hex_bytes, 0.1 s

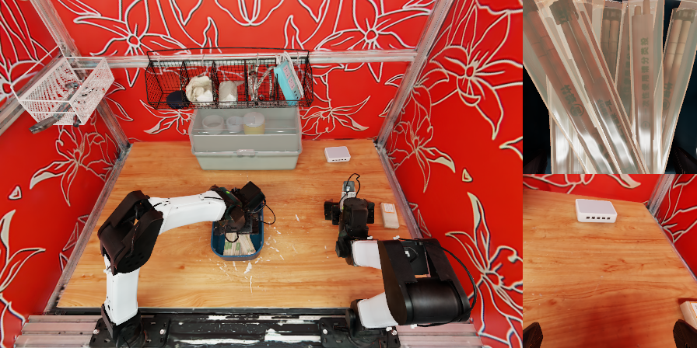R 272 719 481, 25 41 88, 96 -22 -18, 97. L -98 787 424, -2 97 25, 100 1 4, 97. Camera 805, -2 76 65, 100 2 0

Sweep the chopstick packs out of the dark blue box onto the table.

80080080080080080001E8008008008008008000B3
